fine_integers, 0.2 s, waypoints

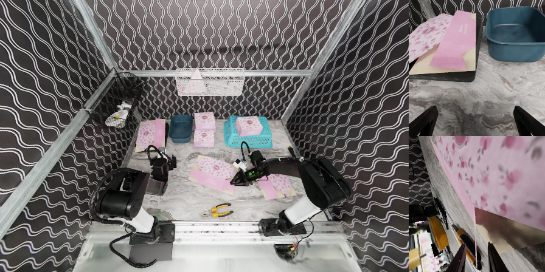R 210 -103 41, -14 81 -58, 4 -58 -82, 25. L 379 291 66, 91 14 -40, 11 -99 -10, 93. Camera -60 72 799, 63 -3 -78, -5 -100 0
20953,-10275,4053,-21838,-1251,1259,2474,37903,29124,6607,-25186,-587,-16332,9280

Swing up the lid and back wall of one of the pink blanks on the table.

20930,-10071,4164,-21963,-1269,937,503,37906,29126,6615,-25183,-589,-16335,9280
